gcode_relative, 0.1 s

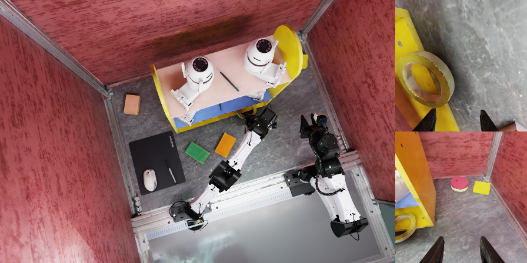R 269 -331 218, 93 -14 -35, -15 -99 1, 38. L 337 -106 71, 32 -8 -94, -91 27 -33, 45. Camera 186 209 1328, 14 -4 -99, -29 -96 0

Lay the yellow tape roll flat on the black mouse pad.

T1 G91 G1 X0.0 Y0.0 Z0.0 A0.0 B0.0 C0.0 S38.5
T2 G91 G1 X-0.3 Y0.3 Z-0.5 A0.0 B0.0 C0.0 S44.4
